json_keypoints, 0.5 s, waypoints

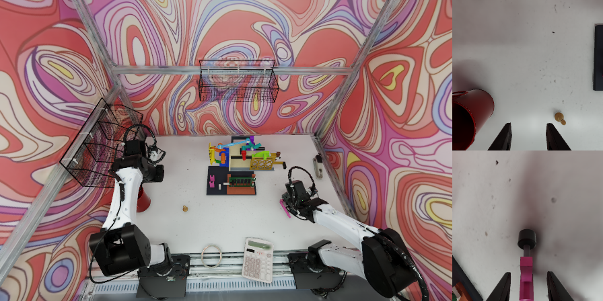R 262 -254 51, 56 -8 -83, -74 -49 -45, 34. L 309 346 200, 40 -5 -91, -1 -100 5, 32. Camera -123 65 890, 64 -2 -77, -2 -100 1
{"right": {"points": [195.2, -245.0, 150.4, 281.9, -241.2, 63.2, 241.7, -267.7, 38.8]}, "left": {"points": [260.9, 352.6, 310.0, 309.0, 320.4, 201.7, 309.4, 372.5, 199.0]}}

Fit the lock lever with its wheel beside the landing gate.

{"right": {"points": [209.5, -248.1, 134.3, 296.7, -243.7, 47.5, 255.8, -270.3, 22.4]}, "left": {"points": [260.1, 352.4, 309.9, 308.5, 320.1, 201.6, 308.7, 373.4, 199.0]}}
